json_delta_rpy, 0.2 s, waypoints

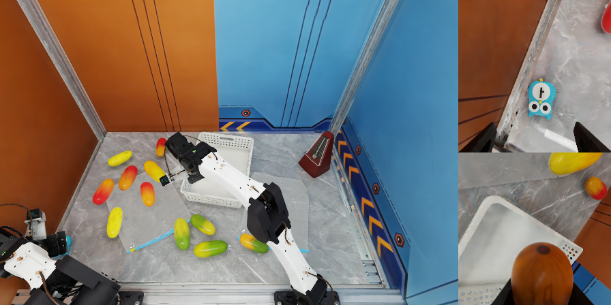R 406 71 164, 51 13 -85, 73 46 51, 49. L 150 517 104, 49 33 -81, 35 -92 -16, 84. Camera -136 -58 890, 65 -1 -76, 0 -100 1

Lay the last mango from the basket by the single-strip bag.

{"right": {"position": {"x": -107.1, "y": 91.4, "z": 4.8}, "rotation": {"roll": -0.2, "pitch": 2.6, "yaw": 25.6}, "grip": 0.41}, "left": {"position": {"x": 1.3, "y": -7.4, "z": -3.1}, "rotation": {"roll": -0.7, "pitch": -1.2, "yaw": -1.3}}}
